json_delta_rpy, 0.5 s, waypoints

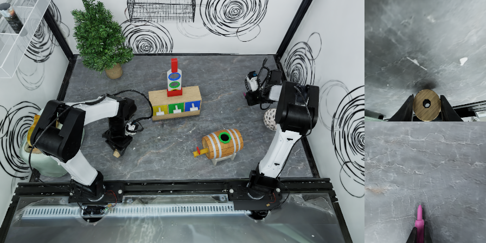R 452 -353 16, 56 23 -80, 32 -95 -4, 10. L 166 240 27, -32 18 -93, -52 -86 1, 33. Camera -199 -8 881, 51 -2 -86, -2 -100 1

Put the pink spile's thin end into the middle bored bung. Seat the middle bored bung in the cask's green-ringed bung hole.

{"right": {"position": {"x": -77.9, "y": 21.2, "z": 82.0}, "rotation": {"roll": 24.0, "pitch": 23.0, "yaw": -26.1}, "grip": 0.00}, "left": {"position": {"x": 51.7, "y": -60.8, "z": 134.0}, "rotation": {"roll": -12.1, "pitch": -25.4, "yaw": -2.8}, "grip": 0.24}}
